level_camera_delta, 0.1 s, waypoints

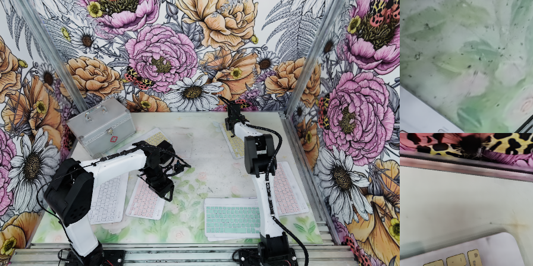R 196 852 806, 20 65 73, 96 -26 -3, 39. L -134 802 357, 24 94 -25, 68 -35 -65, 41. Camera 877, 0 76 65, 100 0 0

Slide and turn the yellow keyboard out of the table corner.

R481523473482495502501 L500499501501501500499
